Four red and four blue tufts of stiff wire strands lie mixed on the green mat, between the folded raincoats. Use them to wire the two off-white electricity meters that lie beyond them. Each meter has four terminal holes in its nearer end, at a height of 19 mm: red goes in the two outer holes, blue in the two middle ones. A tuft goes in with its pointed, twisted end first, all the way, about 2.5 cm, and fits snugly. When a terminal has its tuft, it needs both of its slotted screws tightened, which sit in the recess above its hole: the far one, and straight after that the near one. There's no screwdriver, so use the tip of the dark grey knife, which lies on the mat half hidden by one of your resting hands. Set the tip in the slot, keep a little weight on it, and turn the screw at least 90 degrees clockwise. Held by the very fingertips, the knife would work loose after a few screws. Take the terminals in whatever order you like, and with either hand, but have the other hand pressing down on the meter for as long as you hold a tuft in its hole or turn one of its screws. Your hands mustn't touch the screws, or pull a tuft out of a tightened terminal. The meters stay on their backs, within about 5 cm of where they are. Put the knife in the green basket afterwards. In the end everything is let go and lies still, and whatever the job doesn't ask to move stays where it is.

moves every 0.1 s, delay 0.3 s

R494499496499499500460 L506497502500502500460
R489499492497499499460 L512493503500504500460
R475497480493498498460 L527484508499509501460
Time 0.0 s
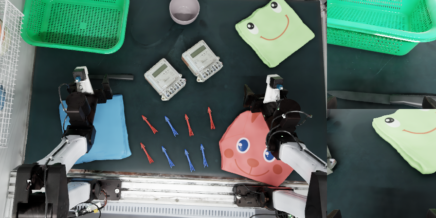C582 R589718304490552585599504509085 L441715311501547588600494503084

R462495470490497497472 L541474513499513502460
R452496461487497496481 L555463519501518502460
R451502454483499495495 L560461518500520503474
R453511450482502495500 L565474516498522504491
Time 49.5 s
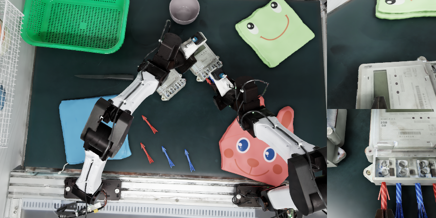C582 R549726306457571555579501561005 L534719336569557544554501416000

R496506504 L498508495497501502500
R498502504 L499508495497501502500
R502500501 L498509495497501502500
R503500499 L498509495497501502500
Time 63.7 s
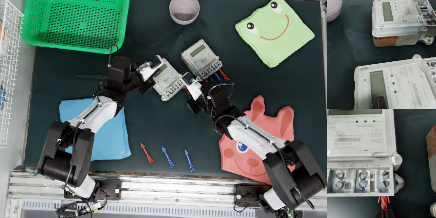C582 R525728303453571552575501566005 L499719317569557544553501415000

R498500501 L498509495496500502500
R498500501 L498509495496500502500
R498500501 L498509495496500502500
R498500501 L498509495496500502500
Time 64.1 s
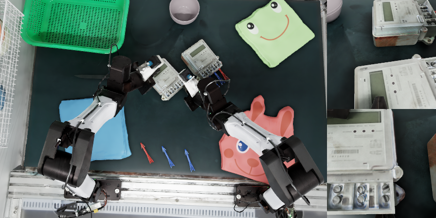C582 R524728305454572552576502565005 L499719317569557545553501415000

R498500501 L498509495496500502500
R498500501501499500514 L498509495496500502500
R498500500501499500511 L498509495496500501500
R498500500500499500508 L498509495496500501500
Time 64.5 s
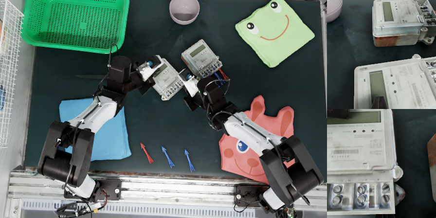C582 R523728305454572552576501565005 L499719317569557545553501415000

R498499499 L498508495496500501500
R499498499 L499509495496500502500
R499498499 L499509495496500502500
R499494499 L499508495496500501500
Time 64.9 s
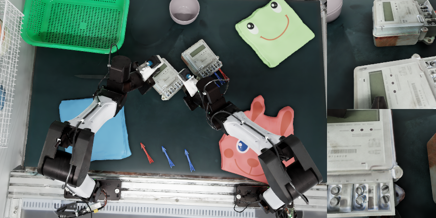C582 R523729305455572552576501565016 L499719317569557544553501415000

R500490498 L498508495496499501500
R499483490500500500511 L498508495496499501500
R498476483501501500511 L498509495496499501500
R494477463501503500506 L497509495496499501500
R493484445500506500500 L497509495496499501500
R495498430497509499500 L498509495496499501500
R497506427496512498500 L498508495496499501500
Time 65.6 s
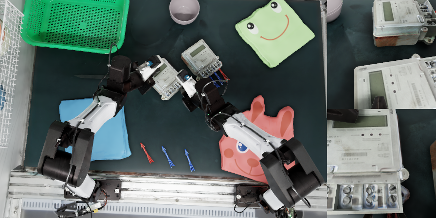C582 R519722299452570553575500567026 L499719317569557544553501415000

R500507430497515498500 L498509495496499501500
R502505433499517498500 L497509495496499501500
R504505435499518498500 L498509495496499501500
R507507436499519497500 L498508495496499501500
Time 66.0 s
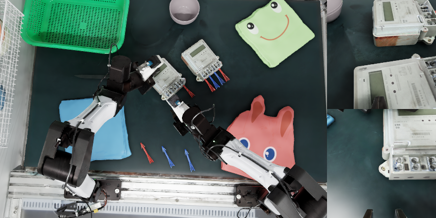C582 R510722274453571552575502566026 L499719317569557544553501415000

R510508439499520496500 L498508495496499501500
R513509442499521495500 L497509495496499501500
R517507460500519495500 L497508495496499501500
R518504477502518495500 L498508495496499501500
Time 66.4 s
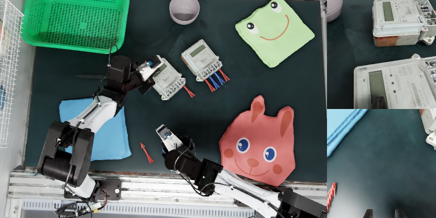C582 R503722252455571554579504561026 L499719317569557544553501415000

R523507496503515494500 L498509495496500501500
R525508506503512493500 L498509495496499501500
R523507509503509493500 L498509495496499501500
R521506508503507493500 L498509495496500501500
